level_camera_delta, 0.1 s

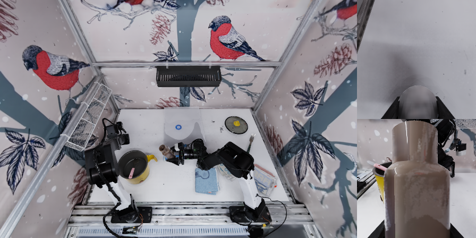R -59 785 378, -100 2 -3, -3 2 100, 58. L -371 850 533, -7 78 62, 99 -2 13, 42. Camera 897, 0 77 64, 100 0 0

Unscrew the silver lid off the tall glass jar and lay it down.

R500500500500500500459 L488510518511511504458
